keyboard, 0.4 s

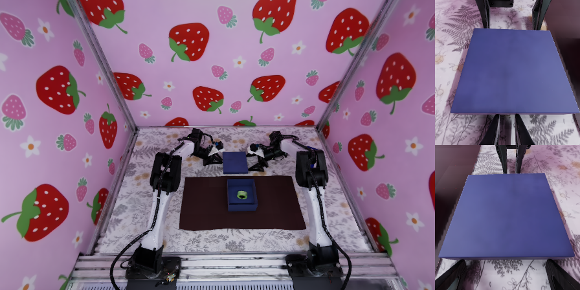R 167 868 598, -84 55 -3, -2 2 100, 88. L 10 861 604, 81 59 -1, 2 -4 -100, 16. Camera 882, 0 77 64, 100 0 0

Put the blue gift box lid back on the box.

R> x1
